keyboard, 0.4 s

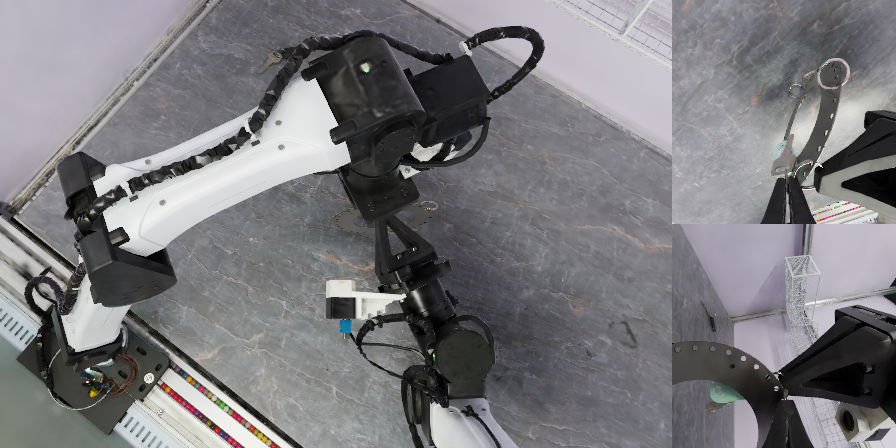R 61 599 175, -42 -17 89, 20 -98 -9, 2. L 43 583 203, 5 100 2, 43 0 -90, 2. Camera 769, 0 96 27, 100 0 0

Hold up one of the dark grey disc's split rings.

R> x2 L> r1 x2
